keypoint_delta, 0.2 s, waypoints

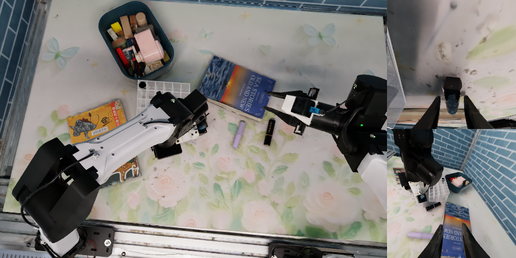R 176 565 196, -86 30 41, 31 -33 89, 27. L -93 732 125, -23 97 -7, 30 1 -95, 35. Camera 750, 0 97 23, 100 0 0

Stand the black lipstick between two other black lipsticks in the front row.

R500500500501499506499502498 L497502499502499493499499502
